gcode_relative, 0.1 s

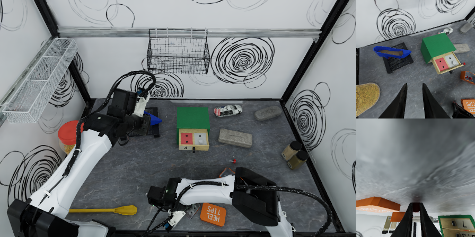R 147 2 19, 26 -28 -92, 69 73 -3, 15. L 356 177 285, 66 -24 -71, -34 -94 0, 30. Camera -117 58 861, 64 -1 -76, 0 -100 1

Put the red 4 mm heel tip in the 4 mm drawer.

T1 G91 G1 X10.2 Y4.3 Z18.1 A4.8 B-3.6 C-5.3 S0.0
